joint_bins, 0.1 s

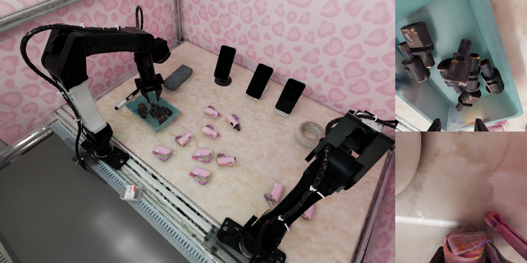R joints -16 120 88 -56 -1 -16, 390 -415 18, 4 1 -100, 1 -100 -1, 31. L joints -7 92 69 -73 9 -59, 253 252 98, -11 -13 -98, 80 -61 -1, 28. Camera -169 -224 733, 49 31 -81, 53 -84 0

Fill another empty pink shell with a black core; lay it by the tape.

128 128 128 128 128 128 0 128 128 128 128 128 128 83
